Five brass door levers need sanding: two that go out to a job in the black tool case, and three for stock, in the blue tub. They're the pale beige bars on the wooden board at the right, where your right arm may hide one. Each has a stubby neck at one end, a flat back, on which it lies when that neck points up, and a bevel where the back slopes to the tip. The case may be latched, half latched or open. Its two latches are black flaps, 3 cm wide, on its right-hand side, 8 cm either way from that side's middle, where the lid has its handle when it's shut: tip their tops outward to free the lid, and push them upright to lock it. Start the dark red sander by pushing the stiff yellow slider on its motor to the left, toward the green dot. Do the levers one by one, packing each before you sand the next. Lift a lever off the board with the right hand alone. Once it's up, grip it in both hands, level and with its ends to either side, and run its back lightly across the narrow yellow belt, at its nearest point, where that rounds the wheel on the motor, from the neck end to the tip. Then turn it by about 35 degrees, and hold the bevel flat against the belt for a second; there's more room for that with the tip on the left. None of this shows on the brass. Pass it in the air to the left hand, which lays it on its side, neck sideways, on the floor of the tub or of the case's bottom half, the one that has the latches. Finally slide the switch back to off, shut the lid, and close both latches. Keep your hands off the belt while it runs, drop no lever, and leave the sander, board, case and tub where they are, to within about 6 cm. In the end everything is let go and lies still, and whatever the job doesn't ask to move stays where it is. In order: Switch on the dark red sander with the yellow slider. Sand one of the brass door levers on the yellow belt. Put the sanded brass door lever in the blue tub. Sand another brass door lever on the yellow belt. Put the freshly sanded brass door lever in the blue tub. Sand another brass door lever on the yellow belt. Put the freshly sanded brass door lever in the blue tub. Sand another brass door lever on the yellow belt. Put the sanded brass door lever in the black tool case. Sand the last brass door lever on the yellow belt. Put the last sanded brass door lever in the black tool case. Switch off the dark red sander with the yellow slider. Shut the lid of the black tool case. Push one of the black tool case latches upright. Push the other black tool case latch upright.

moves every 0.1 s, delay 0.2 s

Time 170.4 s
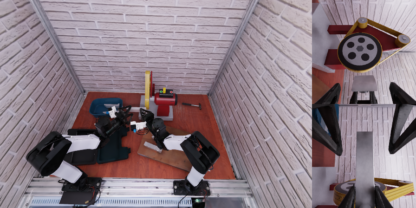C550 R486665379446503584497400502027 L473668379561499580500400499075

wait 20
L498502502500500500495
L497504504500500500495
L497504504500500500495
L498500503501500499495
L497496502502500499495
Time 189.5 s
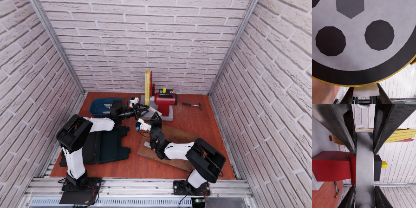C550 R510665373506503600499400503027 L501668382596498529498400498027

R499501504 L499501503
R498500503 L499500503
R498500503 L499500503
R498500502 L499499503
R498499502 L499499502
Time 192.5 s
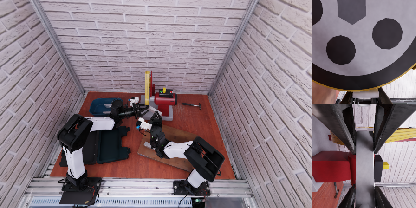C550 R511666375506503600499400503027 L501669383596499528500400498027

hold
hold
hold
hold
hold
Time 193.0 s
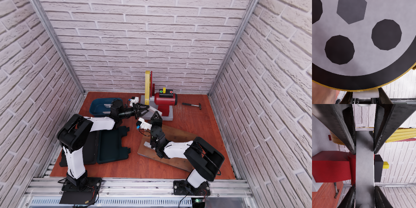C550 R511666375506503600499400503027 L501669383596499528500400498027

hold
hold
hold
hold
hold
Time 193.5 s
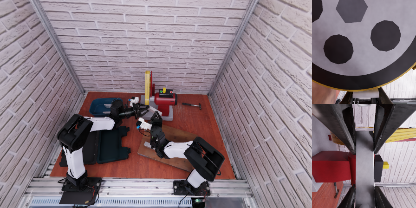C550 R511666375506503600499400503027 L501669383596499528500400498027

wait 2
R498500500500502501490 L499499502500502500490
R497500501501504501490 L498499503501504501490
R498500500501504501490 L498499503501504501490
R499499501501504501490 L499499503501503501490
R498499502 L499498504
R498498503 L499498504
R498499503 L498498504
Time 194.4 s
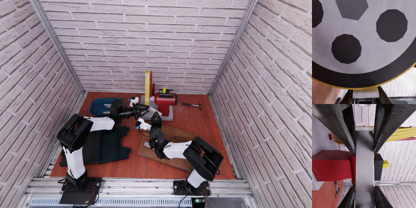C550 R511666374508503600500400503027 L501669383596499526500400497027

R497499503 L498499504
R497499503 L497499504
R497499503 L497499504
R497500503 L497499504
R497500503 L497499504
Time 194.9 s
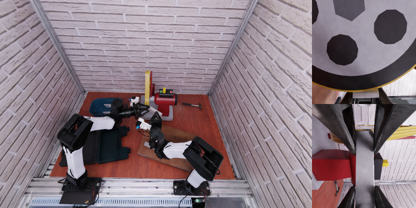C550 R511666374509502600500400502027 L501669383597500525500400497027

R496500503 L497499504
R496500503 L497499504
R497500503 L497499504
R497499502 L497499503
R498499501 L498499502
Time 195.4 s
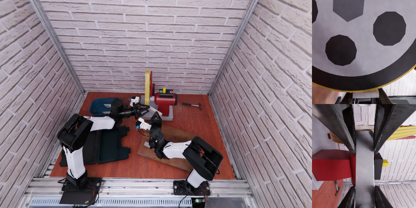C550 R511666374509502600500400502027 L501669383597500525501400497027

R499499501 L499499502
R498499493 L499499493
R498500484 L499500485
R500500480 L499500480500499499540
R501500478 L499500477500499500540
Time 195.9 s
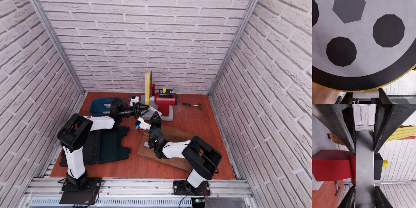C550 R511666374510502599500400502027 L501669383597500524501400497027

R501501474499498498490 L501497471500500499540
R499508471496497494490 L503495463499501499517
R495511474490496494490 L502498465499503500509
R493513481485495495490 L501499471499504500500
R491516490480495498490 L499503479499506500500
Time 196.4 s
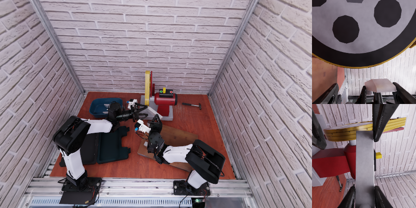C550 R511662365513499599512401498027 L498669377596499527500400498081

R488518495476494500490 L498506482499508501500
R487521497473494502490 L496510484498509502500
R489524495471493503490 L496513482497511502500
R491525494470493504490 L499515479497508502500
R493526492469492505490 L501516478497504502500
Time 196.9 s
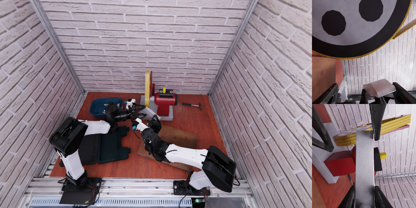C550 R508660364510517598526404513027 L495666376597496525497400495082

R495528491469491505490 L504518476496499502500
R496527491469492506490 L505517476496496502500
R496524491469493507490 L506513477497492501500
R496520491470494508490 L506509478498489501500
R495521491470493508490 L505509480498487501500
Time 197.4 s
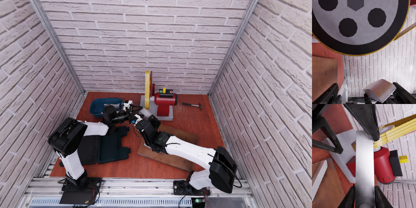C550 R504663364499544590542418540027 L491669376595496532497400496082

R494525488469492507490 L502509483498485501500
R492531484467489506490 L500506488499483500500
R491533481466488505490 L498505490500481500500
R492532480466487506490 L498504490500481500500
R492532478466487506490 L497503490501481500500
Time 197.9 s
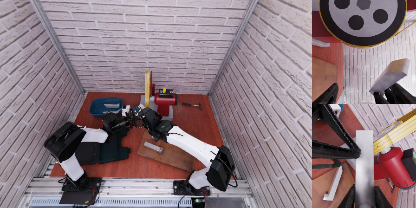C550 R502661368488560580558439554027 L491672373588497547498400498082

R491531476466487507490 L496502491501481500500
R491531474466486508490 L495501491501480500500
R491530473467486508490 L494501491502481500500
R492530471467486507490 L494500491502482500500
R493528470471486505490 L493499492502485500500
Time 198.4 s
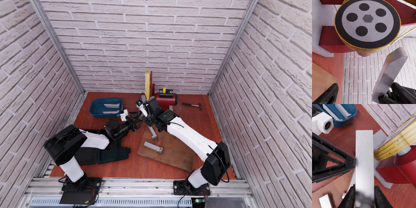C550 R499664370473573562566467568027 L490674373574497567497400498082

R494528468474486503490 L495499492502488500500
R497526467478486500490 L497500492501489501472
R498524469482487497490 L500501491501488501472
R499521471485488496490 L503501491500485502485
R500520471486488495490 L504502493500482502500
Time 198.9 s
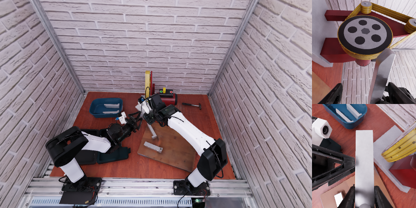C550 R497667370460579547567490574027 L488673373558495581496400497062

R501520472487488495490 L504502496500483502500
R501521472487488495490 L503502497499485503500
R500521472487489495490 L501502496499491503500
R500519473488489495490 L501502495500495503500
R500519474488490495490 L503502495500498503500
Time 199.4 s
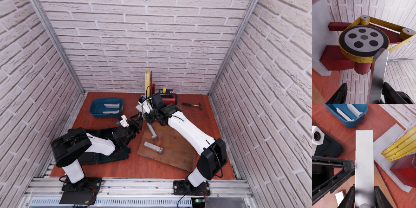C550 R498667370459579545567492574027 L489673373543495590495400496054

R500519474488492496490 L504501495500499503500
R501518474488493497490 L504501495
R500517475488494497490 L504499496
R499515476489494498490 L503498497
R499514477489495498490 L503497498
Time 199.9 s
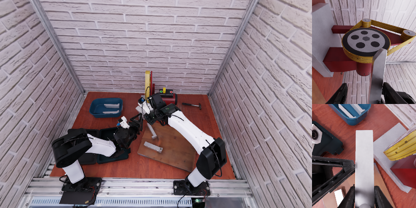C550 R498668369460581543564491577027 L488674372539497592497400497054

R498513478490495499490 L503497498
R498513478490495499490 L503497498
R498513478490495499490 L503497499
R498513478490495499490 L503497499
R498513478490495499490 L503497498
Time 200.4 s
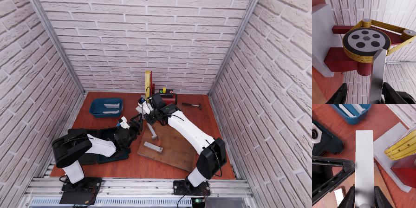C550 R498668369460581542563491577027 L489674372538497592498400497054

R498513478490495499490 L503497499
R498513478490495499490 L503497499
R498513478490495499490 L503497499
R498513478490495499490 L503497499
R498513478490495499490 L503497499
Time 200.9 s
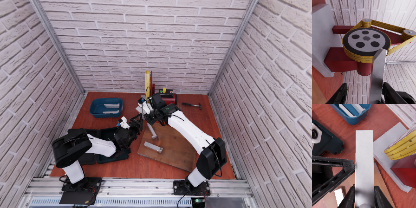C550 R498668369460581542563491577027 L489674372538497592498400497054

R498513478490495499490 L503497498
R498513478490495499490 L503497499
R498513478490495499490 L503497499
R498513478490495499490 L503497499
R498513478490495499490 L503497499
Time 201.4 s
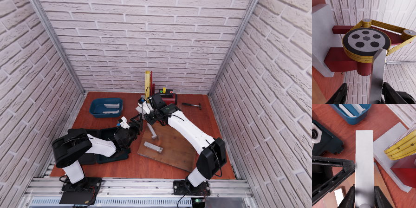C550 R498668369460581542563491577027 L489674372538497592498400497054

R498513478490495499490 L503497498
R498513478490495499490 L503497499
R498513478490495499490 L503497498
R498513478490495499490 L503497499
R498513478490495499490 L503497499
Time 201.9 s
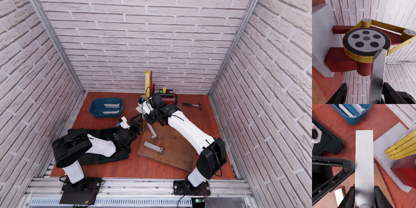C550 R498668369460581542563491577027 L489674372538497592498400497054

R498513478490495499490 L503497499
R498513478490495499490 L503497499
R498513478490495499490 L503497499
R498513478490495499490 L503497499
R498513478490495499490 L503497498
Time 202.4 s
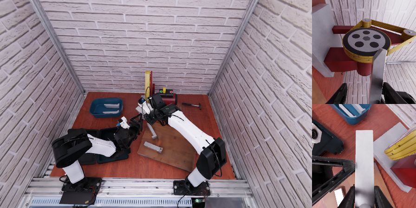C550 R498668369460581542563491577027 L489674372538497592498400497054

R498513478490495499490 L503497498
R498513478490495499490 L503497499
R498513478490495499490 L503497499
R498513478490495499490 L503497499
R498513478490495499490 L503497499
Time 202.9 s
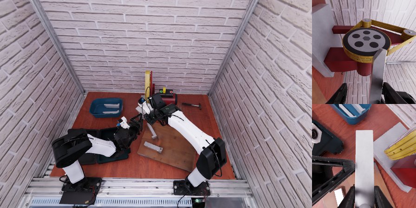C550 R498668369460581542563491577027 L489674372538497592498400497054

R498513478490495499490 L503497499
R498513478490495499490 L503497499
R498513478490495499490 L503497498
R498513478490495499490 L503497499
R498513478490495499490 L503497499
R498513478490495499490 L503497499
R498513478490495499490 L503497499
R498513478490495499490 L503497499
R498513478490495499490 L500497491501502500509
R498513478490495499490 L497497483502502501509
R499513480490496498490 L494497475502503501505
R505506498498502498490 L491498469501503501500
R509502510502505498490 L492497468501504501500
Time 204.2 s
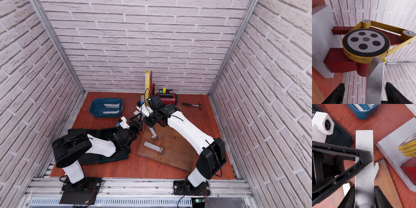C550 R496671362456585531557499582027 L488674371538496593498400497063

R508499513504506498490 L493498472501503500500
R506497512505505499490 L495500481501503501500
R505497511504505499490 L498502486
R503497509504504500490 L499502490
R502497506503503500490 L499502490500503501500
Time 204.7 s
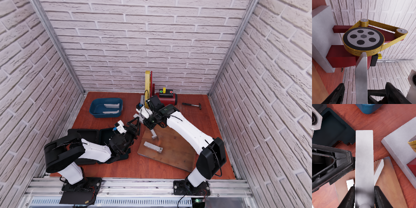C550 R496673361458586528556500583027 L485673364539495592498400496063

R500497504 L500502490500503501500
R500498501 L500502490500503501500
R499498500 L504501499500503501491
L507500509500502501491
L507500511500501501495
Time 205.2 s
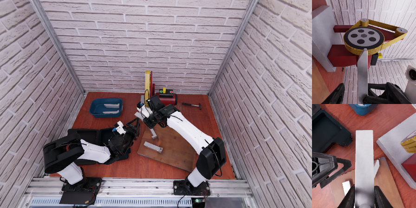C550 R497673363460586532559497581027 L484673363539495592498400496061

L510500514
L511503515
L512505515
L511506513499502502500
L510507512499502502500
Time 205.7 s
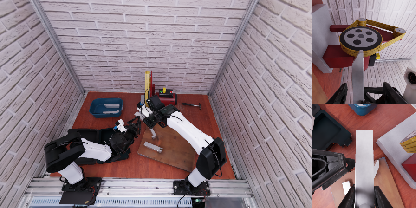C550 R497672363460586532559497581027 L486671365539494592497400494054

L509508512499502502500
L509506512
L510504512
L509504510
L508505508
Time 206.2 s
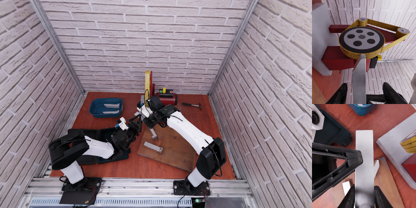C550 R497672363460586532559497581027 L487672369539494592497400494054

L506507505498501502500
L506507504498501503500
L505507504498501502500
L505506505
L504505504
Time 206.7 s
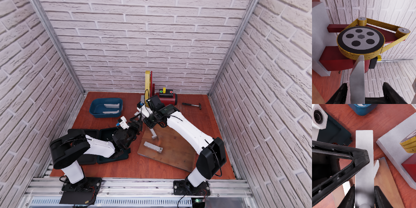C550 R497672363460586532559497581027 L489671370540493591497400494054

L503505502
L501503501
hold
hold
hold
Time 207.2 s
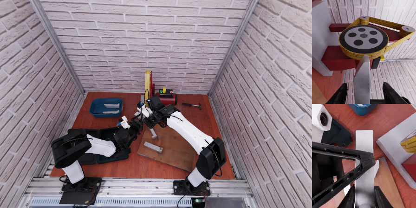C550 R497672363460586532559497580027 L490673371541495591499400495054

hold
hold
hold
hold
hold
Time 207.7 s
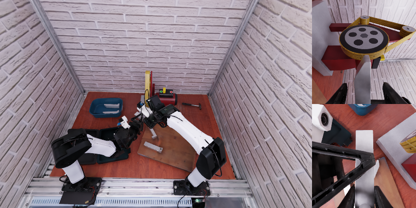C550 R497672363460586532559497581027 L490673371541496591499400496054

hold
hold
hold
hold
hold
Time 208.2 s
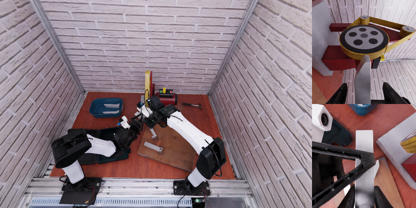C550 R497672363460586532559497581027 L490673371541496591499400496054

hold
hold
hold
hold
hold
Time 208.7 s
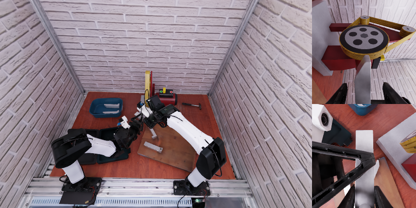C550 R497672363460586532559497581027 L490673371541496591499400496054

hold
hold
hold
hold
hold
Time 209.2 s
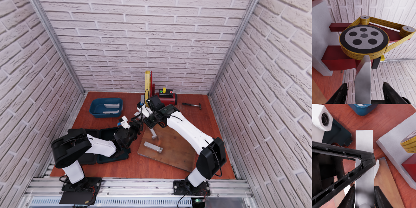C550 R497672363459585532559498581027 L490673371541496591499400496054

hold
hold
hold
hold
hold
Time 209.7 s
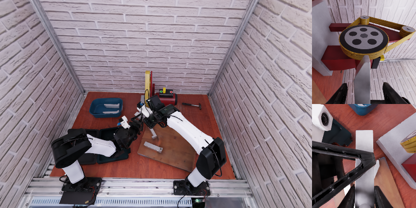C550 R497672363460586532559498581027 L490673371541495591498400496054

hold
hold
hold
hold
hold
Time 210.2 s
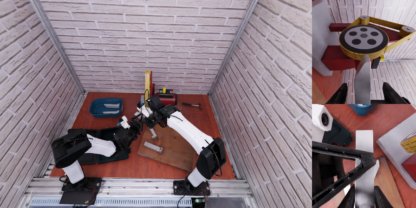C550 R497672363459585532559498581027 L490673371541495591498400496054

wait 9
L500500500500500500460
L500500500500500500460
L500500500500500500466
R501502500 L500499499500500500482
R501502500 L500499499500500500482
R501502500 L500499499500500500482
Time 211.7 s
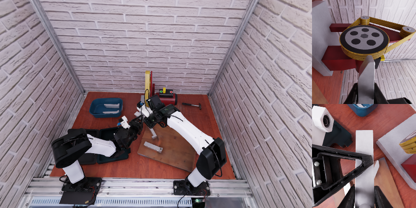C550 R497672363459585533559497581027 L490673371541496591498400496019

R500502499
R500502499
R500502499
R501502500
R501502500499500500526
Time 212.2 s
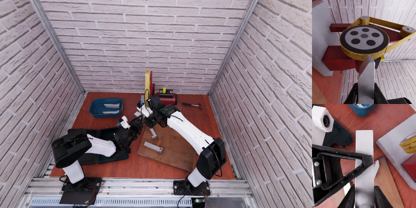C550 R497672363459585533559497581027 L490673371541496591498400496019

R501502500499500500526
R500502499499500500523
R501504499 L500495500
R501505500 L500493500502500498490
R501505500 L500493500502500498490
